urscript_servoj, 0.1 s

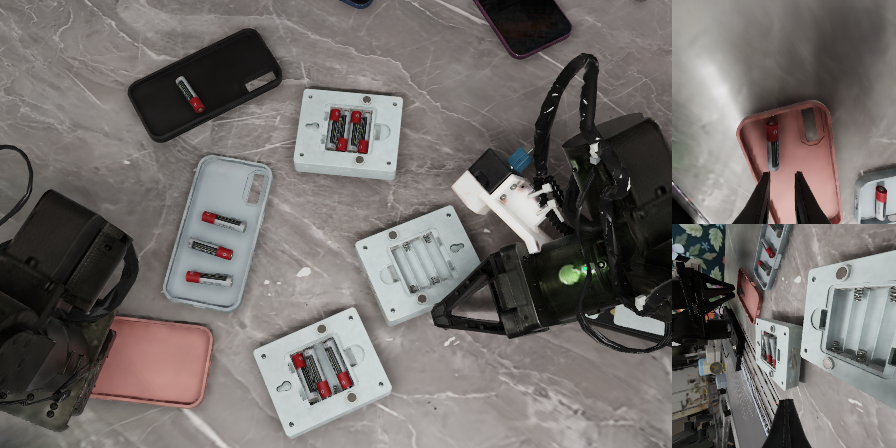R joints 29 85 31 -7 -53 23, 176 -59 72, -14 83 -53, 25 -49 -83, 0. L joints -28 60 29 -54 -8 -98, 142 256 42, 13 9 -99, 93 -35 9, 20. Camera 11 13 723, 35 3 -94, 1 -100 -3
servoj([0.5031, 1.4772, 0.5365, -0.1299, -0.9224, 0.4093]) # right
rq_move(255) # right
servoj([-0.4874, 1.0407, 0.5050, -0.9489, -0.1326, -1.7121]) # left
rq_move(201) # left

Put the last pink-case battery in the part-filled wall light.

servoj([-0.4645, 1.0402, 0.4616, -0.8841, -0.1448, -1.7167]) # left
rq_move(200) # left
